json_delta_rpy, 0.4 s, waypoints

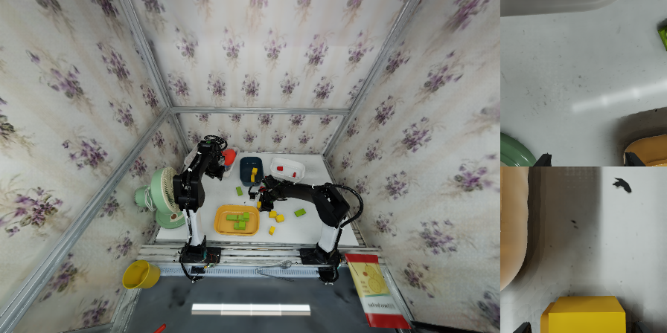R 266 -9 26, 0 46 -89, 100 -3 -1, 58. L 374 256 155, -1 -1 -100, -28 -96 1, 43. Camera -148 66 854, 66 -1 -75, 1 -100 2

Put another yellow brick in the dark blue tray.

{"right": {"position": {"x": 2.6, "y": 1.6, "z": 38.2}, "rotation": {"roll": 1.5, "pitch": -1.6, "yaw": 0.0}, "grip": 0.00}, "left": {"position": {"x": 0.1, "y": -0.2, "z": 0.2}, "rotation": {"roll": 0.0, "pitch": -0.1, "yaw": 0.0}}}
